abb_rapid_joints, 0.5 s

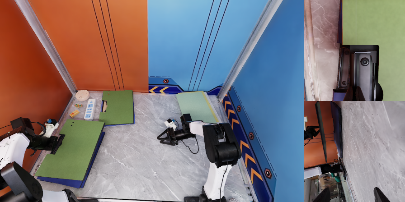R joints 7 113 60 -32 -70 6, 307 -109 69, -8 93 -35, 2 -35 -94, 55. L joints 36 86 63 -52 12 41, 273 458 114, 34 -2 -94, -11 -99 -2, 6. Camera -56 -40 835, 65 -2 -76, -2 -100 1
T_ROB_R: MoveAbsJ [6.9,113.5,59.8,-32.3,-70.0,5.5], vmax, fine, tool0;
T_ROB_R: g_MoveTo 54.9;
T_ROB_L: MoveAbsJ [36.1,85.5,62.8,-52.0,11.9,40.9], vmax, fine, tool0;
T_ROB_L: g_MoveTo 5.8;

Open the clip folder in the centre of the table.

T_ROB_R: MoveAbsJ [6.9,113.8,59.8,-31.4,-70.2,5.9], vmax, fine, tool0;
T_ROB_R: g_MoveTo 55.8;
T_ROB_L: MoveAbsJ [5.4,71.3,51.6,-49.1,2.9,3.9], vmax, fine, tool0;
T_ROB_L: g_MoveTo 0.0;
